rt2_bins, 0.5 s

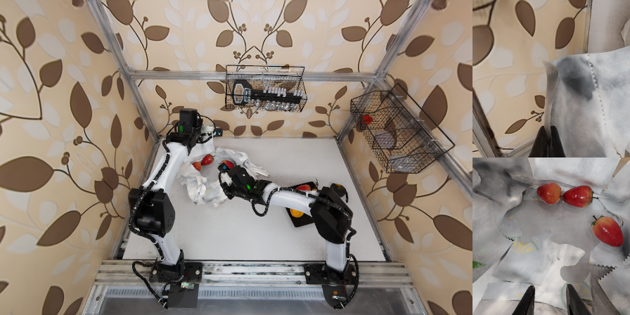R 340 123 118, 54 56 -63, 72 -69 1, 28. L 528 243 292, 85 -1 -52, -52 6 -85, 2. Camera -122 69 890, 62 0 -78, 1 -100 0

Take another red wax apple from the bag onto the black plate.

0 197 116 97 103 88 82 115 129 130 131 126 125 139 255
